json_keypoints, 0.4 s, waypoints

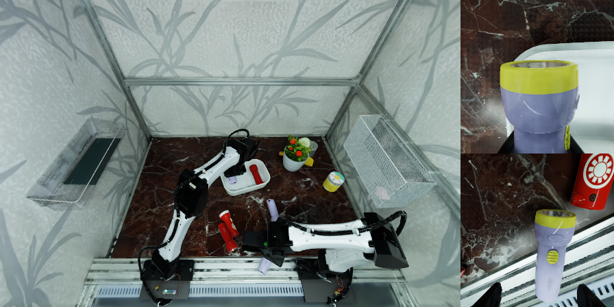R 50 -82 88, 11 -5 -99, -50 -87 -1, 63. L 390 56 110, 24 18 -95, 29 -95 -11, 36. Camera -120 63 882, 64 -1 -77, -1 -100 0
{"right": {"points": [37.5, -76.7, 207.4, 71.1, -46.1, 88.7, 29.7, -118.6, 87.7]}, "left": {"points": [361.4, 33.8, 225.0, 398.1, 28.9, 107.5, 381.8, 82.1, 113.5]}}

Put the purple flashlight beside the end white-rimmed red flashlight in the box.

{"right": {"points": [34.3, -85.9, 204.4, 69.3, -59.8, 85.0, 24.2, -131.1, 85.9]}, "left": {"points": [362.2, 30.6, 221.2, 392.7, 45.7, 105.7, 386.7, 64.6, 108.3]}}
